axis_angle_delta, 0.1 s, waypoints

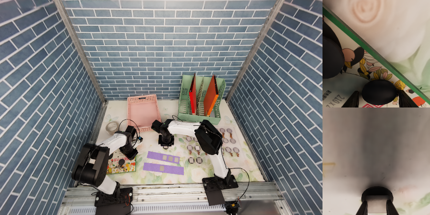R 266 -19 23, 0 -1 -100, -17 -99 1, 24. L 221 225 23, -2 0 -100, -71 -71 1, 49. Camera -139 68 891, 66 -8 -75, -11 -99 1

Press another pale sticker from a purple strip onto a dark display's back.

right position: -0.2 0.0 -0.4; rotation: 0.30 0.89 -0.33 0.5; gripper: 1.9
left position: -0.2 0.1 0.0; rotation: -0.79 -0.38 0.48 0.5; gripper: 5.0
